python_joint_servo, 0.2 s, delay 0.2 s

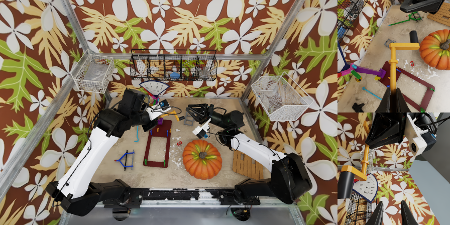R joints 25 80 48 58 -47 -80, 295 -29 399, 24 93 29, -24 -24 94, 25. L joints -31 72 95 -64 11 36, 263 113 374, 52 -54 -66, -85 -42 -33, 8. Camera -118 66 881, 63 0 -78, 0 -100 0
right.servo_j([0.443, 1.390, 0.845, 1.013, -0.829, -1.401])
right.gripper.move(0.025)
left.servo_j([-0.534, 1.264, 1.664, -1.119, 0.195, 0.628])
left.gripper.move(0.008)

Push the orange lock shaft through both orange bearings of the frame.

right.servo_j([0.425, 1.409, 0.877, 0.961, -1.070, -1.509])
right.gripper.move(0.026)
left.servo_j([-0.498, 1.220, 1.780, -1.265, 0.317, 0.758])
left.gripper.move(0.000)
